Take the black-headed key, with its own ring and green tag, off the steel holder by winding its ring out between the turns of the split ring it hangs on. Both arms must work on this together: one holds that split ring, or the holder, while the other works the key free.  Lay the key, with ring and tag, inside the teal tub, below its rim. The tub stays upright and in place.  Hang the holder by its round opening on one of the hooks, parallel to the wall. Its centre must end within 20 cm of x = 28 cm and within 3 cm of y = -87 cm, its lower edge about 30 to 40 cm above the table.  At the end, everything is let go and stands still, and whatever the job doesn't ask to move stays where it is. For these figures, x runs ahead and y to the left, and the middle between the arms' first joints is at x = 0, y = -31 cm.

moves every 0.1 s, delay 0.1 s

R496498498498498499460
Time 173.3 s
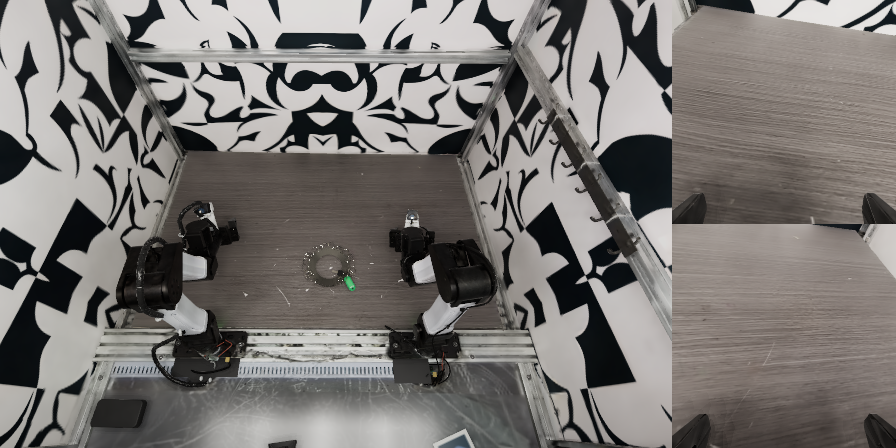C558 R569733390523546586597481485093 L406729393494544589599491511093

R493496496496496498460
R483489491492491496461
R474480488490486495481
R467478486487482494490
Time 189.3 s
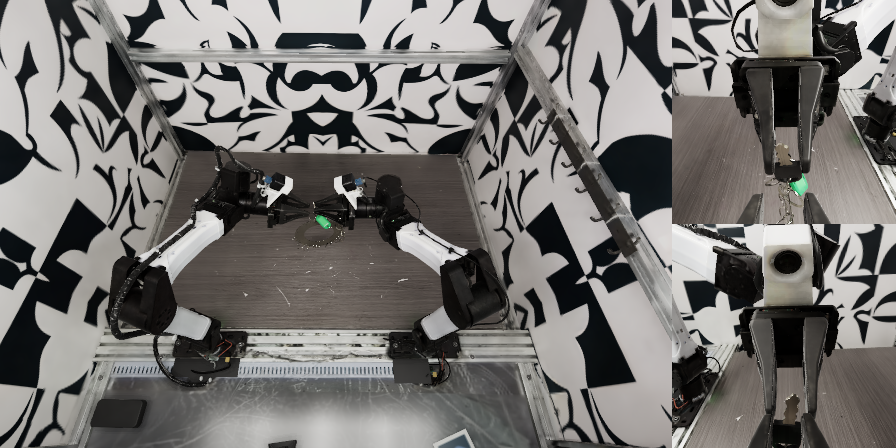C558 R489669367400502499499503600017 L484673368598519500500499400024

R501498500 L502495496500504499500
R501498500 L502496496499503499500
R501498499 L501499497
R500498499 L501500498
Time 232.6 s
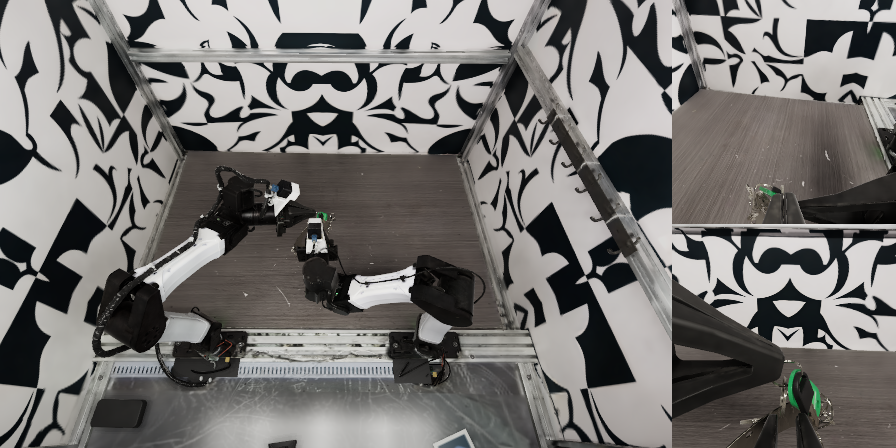C558 R491683364497501600600497503012 L488675367597519517517499402002

hold
hold
hold
hold
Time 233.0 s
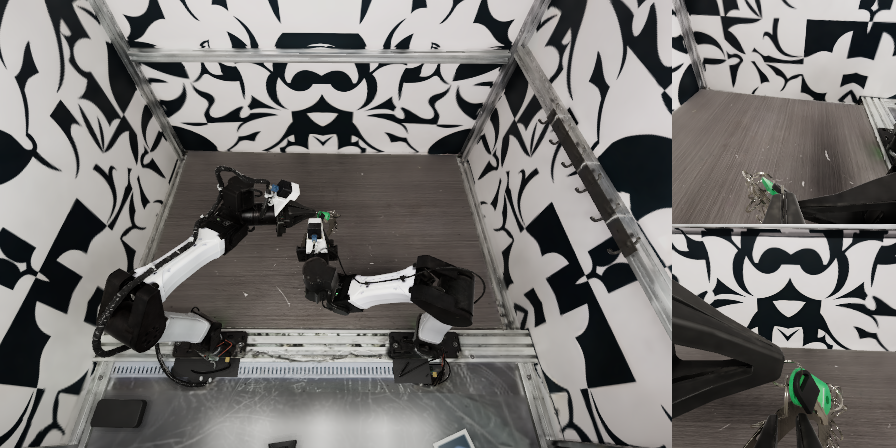C558 R491683364497501600600497503012 L488675367597519517517499402002

hold
hold
hold
hold
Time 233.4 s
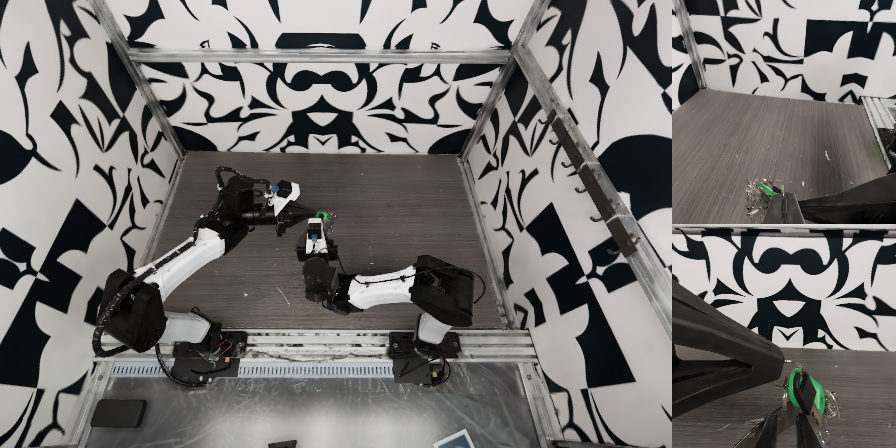C558 R491683364497501600600497503012 L488675367597519517517499402002

hold
hold
hold
hold
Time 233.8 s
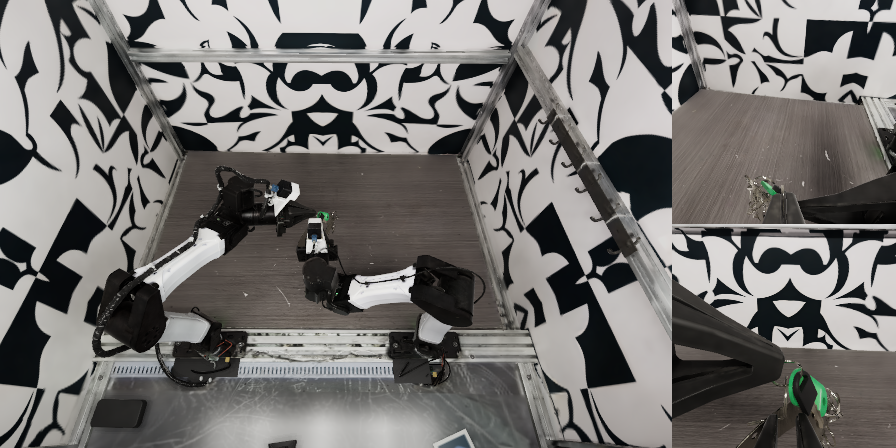C558 R491683364497501600600497503012 L488675367597519517517499402002

hold
hold
hold
hold
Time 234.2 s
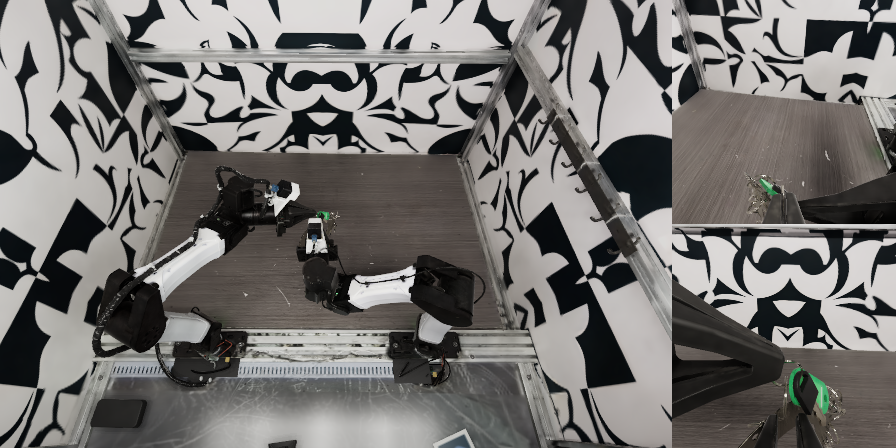C558 R491683364497501600600497503012 L488675367597519517517499402002

hold
hold
hold
hold
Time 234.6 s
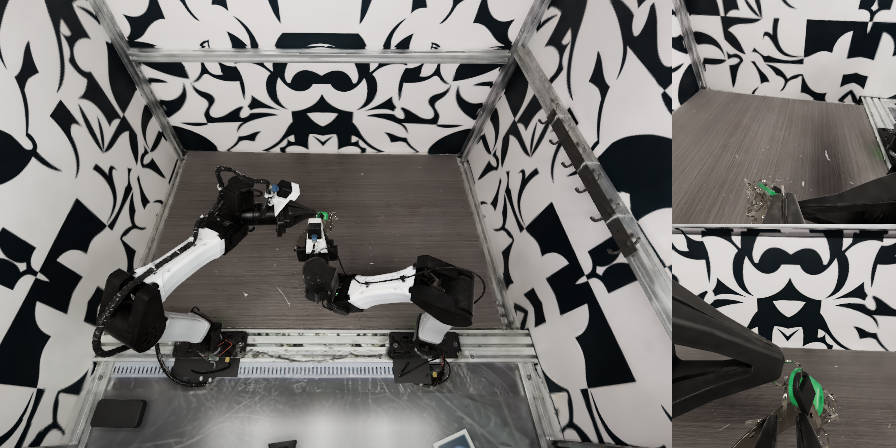C558 R491683364497501600600497503012 L488675367597519517517499402002

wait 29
R500499500500499500495
R500498500500500500495
R500497500
R499496500
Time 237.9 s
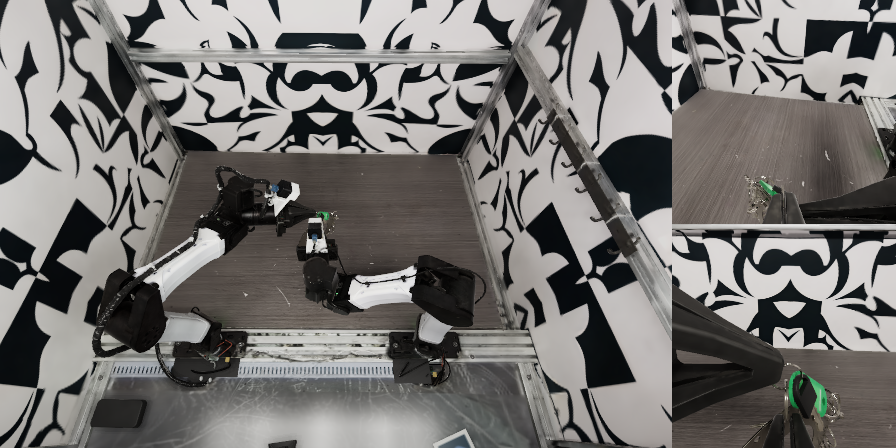C558 R491682364497501600600498503005 L488675367597518517517499402002

R500495501
R500495501
R501496501
R500498501
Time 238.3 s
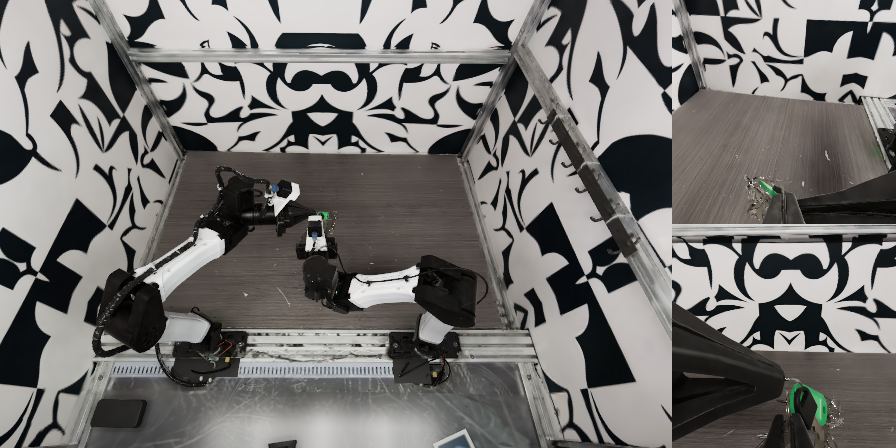C558 R491680364497500600600499503005 L488675367597518517517499402002

hold
R500502501
R500503501
R500503501
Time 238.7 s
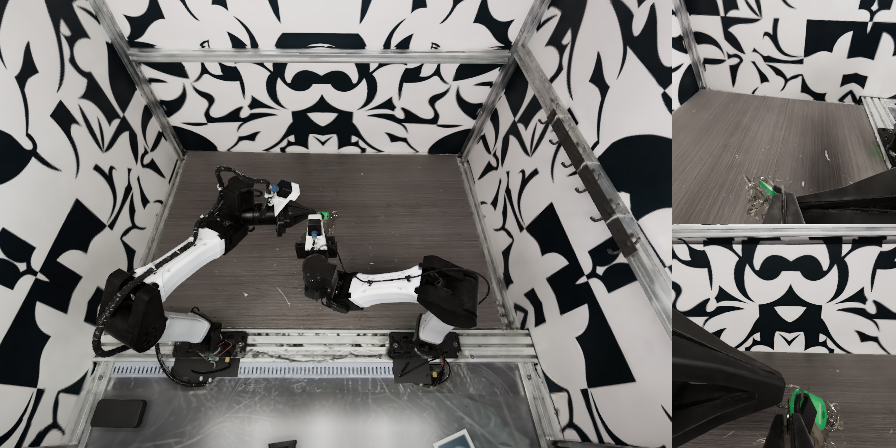C558 R491679364497500600600499503005 L488675367597518517517499402002

R500502501
hold
hold
hold
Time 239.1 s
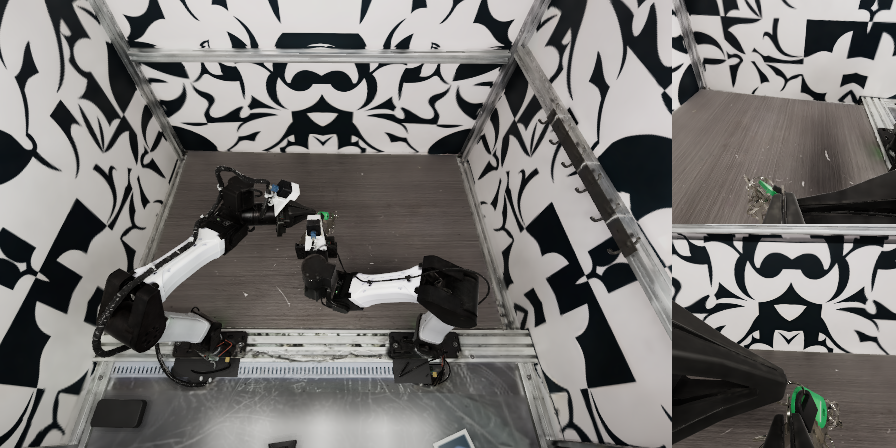C558 R491680364497501600600497503005 L488675367597518517517499402002

hold
R501500501
R501500502
R500500502
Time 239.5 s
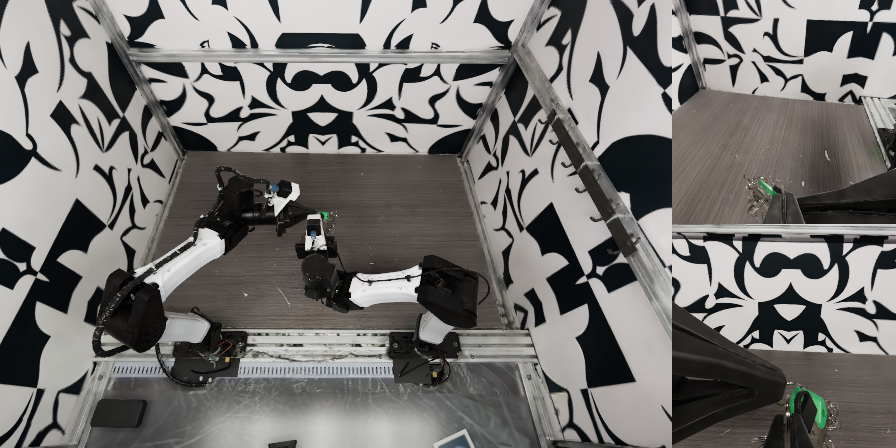C558 R491680364497501600600497503005 L488675367597518517517499402002

hold
R500500501500500500495
R500500501500500500495
hold
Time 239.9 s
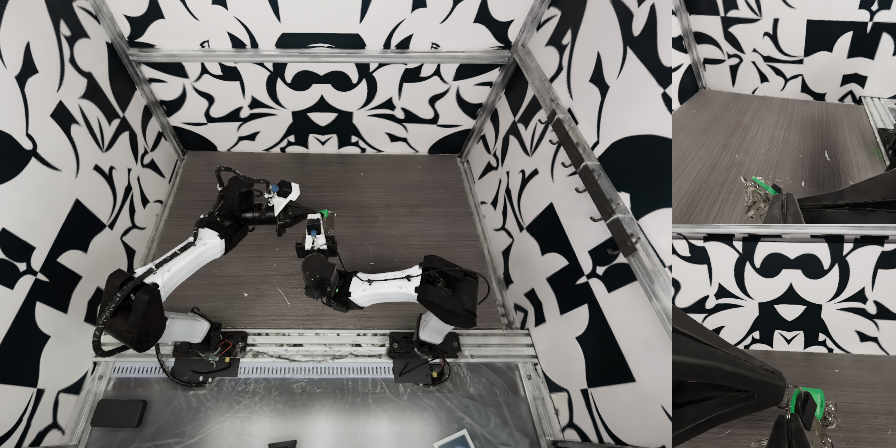C558 R491680365497501600600497504002 L488675366597518517517499402002

hold
hold
hold
hold
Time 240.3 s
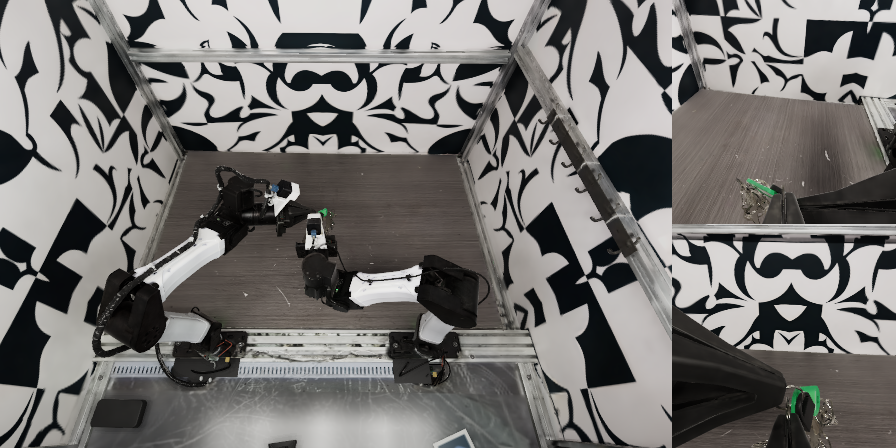C558 R491680365496501600600497504002 L488675366597518517517499402002

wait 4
R500500499499498504499
R499500498499497508499
R499500497498496511499
R499499496498495513499
R498499495498494514499
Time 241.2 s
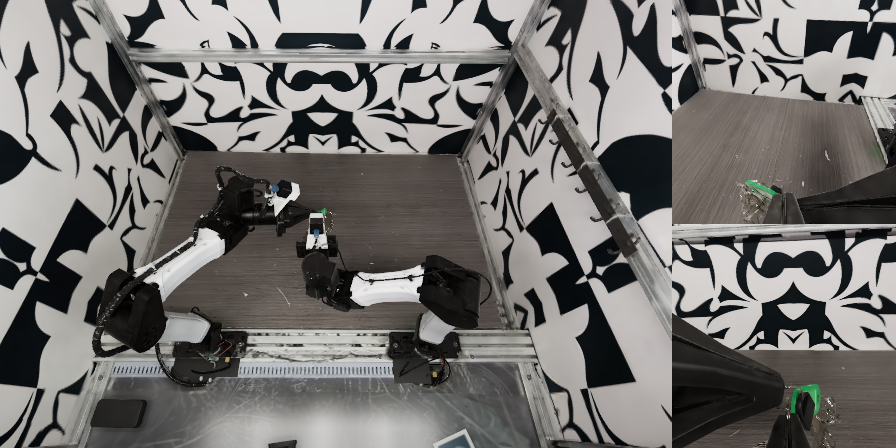C558 R491679365495502600600504505002 L488675366597518517517499402002

R498499495498493514499
R498501495498493514499
R498503495498493514499
R499504495498495517499
